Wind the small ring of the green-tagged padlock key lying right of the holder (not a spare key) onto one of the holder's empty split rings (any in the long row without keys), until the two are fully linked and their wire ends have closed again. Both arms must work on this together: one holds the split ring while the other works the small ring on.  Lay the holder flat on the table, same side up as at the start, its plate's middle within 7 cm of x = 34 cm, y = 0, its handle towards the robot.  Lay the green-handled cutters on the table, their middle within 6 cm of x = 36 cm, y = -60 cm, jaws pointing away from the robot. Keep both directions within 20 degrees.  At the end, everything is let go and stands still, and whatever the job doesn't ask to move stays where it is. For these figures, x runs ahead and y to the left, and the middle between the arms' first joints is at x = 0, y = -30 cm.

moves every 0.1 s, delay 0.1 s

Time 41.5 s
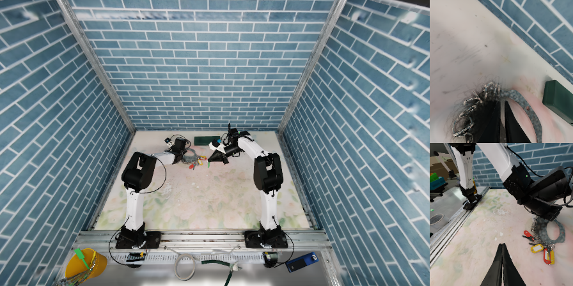C550 R493679368411536471474512596002 L439718416478565573576464554008

L496504504
L498503503
L501500503
L503498503
L504497503
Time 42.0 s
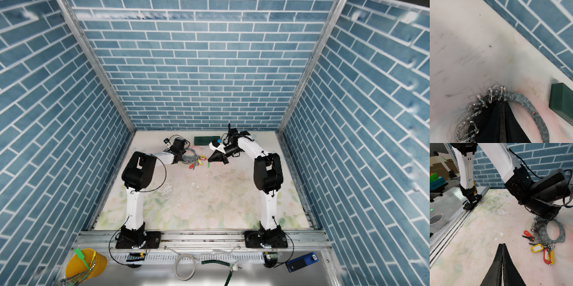C550 R493679368411536471474512596002 L438720416477566572575465556008

L504497503
L504497503
L504497503
L503498502
L503499501
L503500500
L502501500
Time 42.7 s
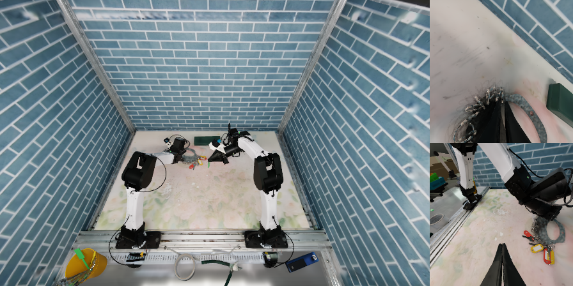C550 R493679368411536471474512596002 L438719417478565573576464554008

L502501499
hold
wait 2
L500502501
L499504503
L499505504
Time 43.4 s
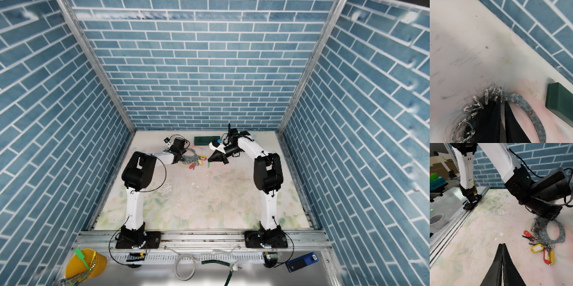C550 R493679368411536471474512596002 L438719417479565573576464554008

L499506506
L498503505
L498501504
L497499502
L497499502
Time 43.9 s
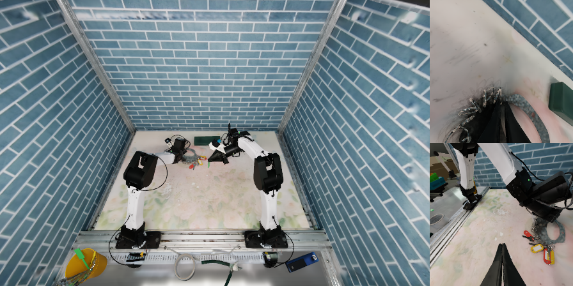C550 R493679368411536471474512596002 L439721418479565573577465554008

L497499502
L497499502501500500492
L497499502501500500492
L498499501
L498499501
hold
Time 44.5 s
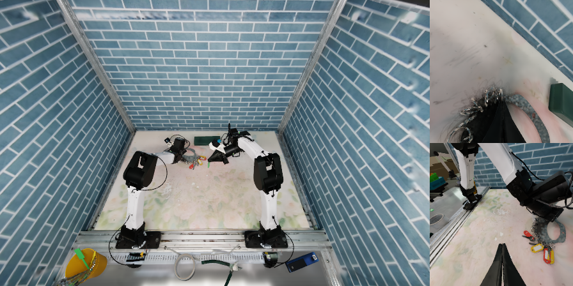C550 R493679368411536471474512596002 L438721419479565573577464553001

hold
hold
hold
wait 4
L500501499495499506499
L501501499491499513499
